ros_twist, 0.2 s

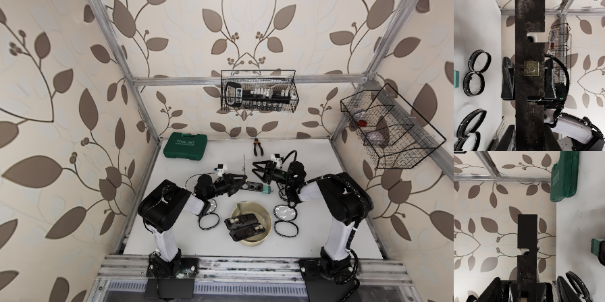R 380 -46 178, 43 90 0, 0 0 -100, 49. L 315 8 179, 38 -92 1, 0 1 100, 24. Camera -145 48 887, 66 4 -75, 1 -100 -4

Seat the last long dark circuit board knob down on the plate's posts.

right_twist: {linear: {x: -0.002, y: 0.032, z: -0.005}, angular: {x: -0.01, y: 0.03, z: -0.01}}
right_gripper: {position: 0.050}
left_twist: {linear: {x: 0.001, y: 0.002, z: 0.006}, angular: {x: -0.02, y: -0.01, z: 0.02}}
left_gripper: {position: 0.019}
